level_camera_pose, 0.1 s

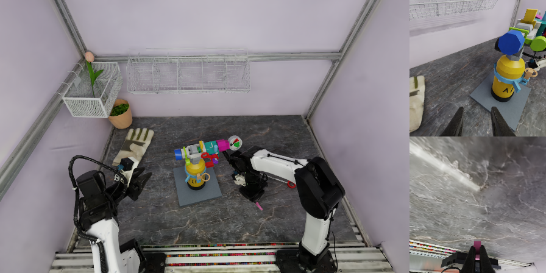R 212 824 332, 21 94 -26, 79 -1 62, 7. L -213 647 360, 56 29 77, 81 1 -59, 30. Camera 878, 0 77 63, 100 0 0
R553706333521594474579499562007 L447662340556529577581501441030

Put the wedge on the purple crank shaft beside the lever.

R553705333521594474579499561000 L447662340556529577581502441030
